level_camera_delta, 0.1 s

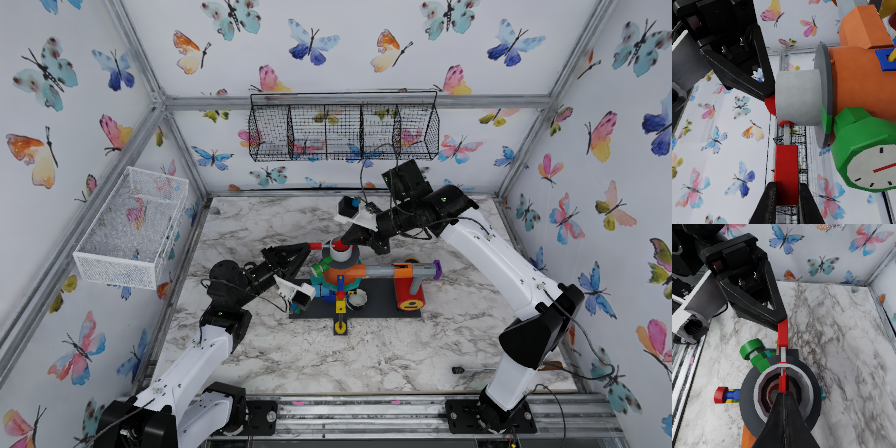R 23 565 414, -79 61 5, 0 -8 100, 2. L -74 591 407, 79 -8 61, 2 99 10, 16. Camera 881, 0 77 63, 100 0 0

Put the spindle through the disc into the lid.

R500500500500500500498 L509498503501501501484
